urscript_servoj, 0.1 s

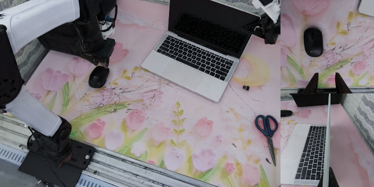R joints 2 133 121 -56 -56 -67, 512 -138 156, 17 84 -52, 98 -18 3, 4. L joints -10 83 68 -70 -1 -9, 258 265 129, 6 -2 -100, 1 -100 2, 31. Camera -135 -19 699, 49 20 -85, 33 -94 -3
servoj([0.0374, 2.3172, 2.1122, -0.9756, -0.9697, -1.1622]) # right
rq_move(244) # right
servoj([-0.1796, 1.4519, 1.1808, -1.2250, -0.0105, -0.1646]) # left
rq_move(170) # left

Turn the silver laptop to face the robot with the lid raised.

servoj([0.0510, 2.4313, 2.2732, -1.3265, -1.1275, -1.3706]) # right
rq_move(255) # right
rq_move(172) # left
